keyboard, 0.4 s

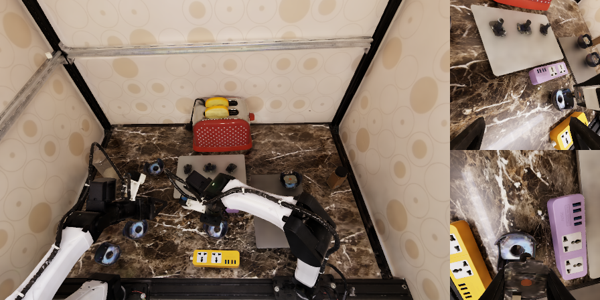R -73 800 325, -16 98 10, 27 -5 96, 42. L -265 748 354, 59 65 49, 81 -48 -34, 92. Camera 903, -3 79 61, 100 3 0

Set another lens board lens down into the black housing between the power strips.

R> d1 f10 s5 k3 l5 x11 L> a19 f15 s10 k2 e6 j12
